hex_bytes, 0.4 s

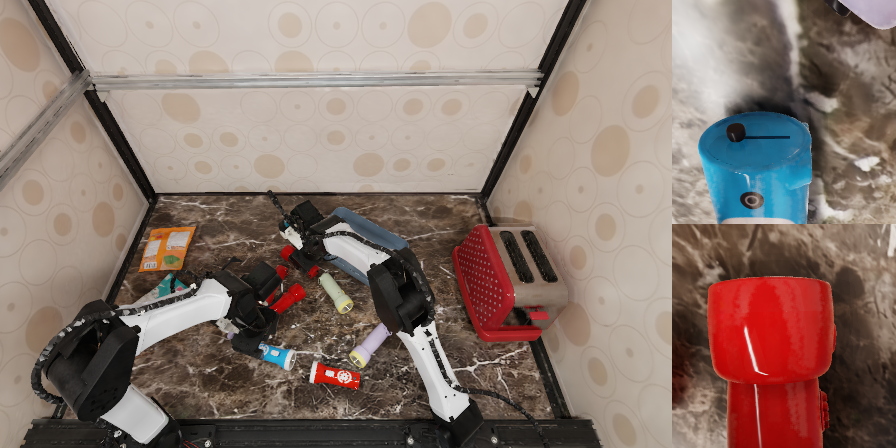R -89 848 575, -31 91 29, 63 -3 77, 58. L -171 840 325, 16 99 -7, 33 1 94, 64. Camera 885, 0 77 64, 100 0 0

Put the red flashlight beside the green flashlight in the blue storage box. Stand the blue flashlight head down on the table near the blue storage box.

81C8068928188057F27EE81A7A08B37FA7FF80D840
